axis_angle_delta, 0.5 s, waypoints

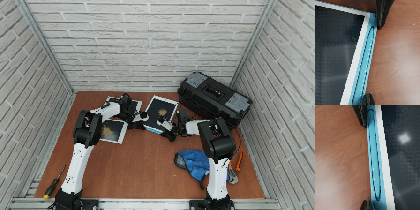R 379 -91 15, 18 69 -70, 90 -41 -17, 0. L 423 26 14, -19 -74 -64, -98 18 9, 0. Camera -122 -56 891, 64 0 -77, 0 -100 1

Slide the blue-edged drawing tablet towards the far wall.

right position: 3.2 -1.8 1.0; rotation: -0.47 -0.78 -0.41 7.8
left position: 1.2 -1.0 1.4; rotation: -0.10 -1.00 0.00 4.7
